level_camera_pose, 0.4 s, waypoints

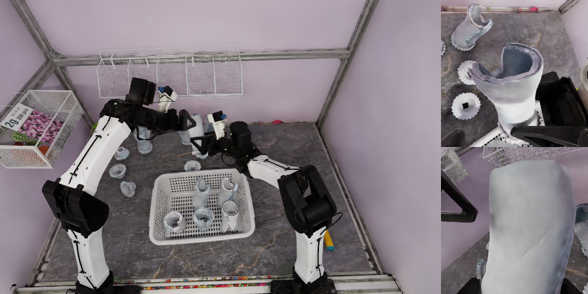R -85 645 580, -87 16 47, 49 46 75, 60. L -134 573 571, 60 67 43, 80 -51 -32, 89. Camera 876, -1 77 64, 100 1 0
R479661395413516547549546575060 L467643393560567543580449468089

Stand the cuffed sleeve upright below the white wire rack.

R479658396413509548547543577020 L466643392559569541581450469089
